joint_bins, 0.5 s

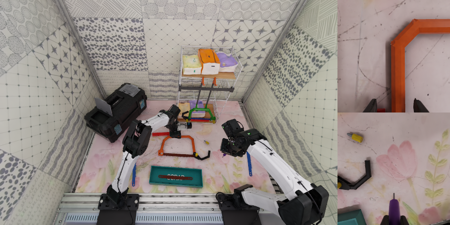R joints 20 67 60 -71 10 38, 213 -259 167, 24 -9 -97, -34 -94 0, 14. L joints -33 133 103 -45 20 53, 391 -18 31, 1 -44 -90, -100 -2 0, 42. Camera -119 62 894, 63 -1 -78, 0 -100 1

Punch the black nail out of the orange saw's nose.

128 128 128 128 128 128 0 129 128 129 127 128 129 116
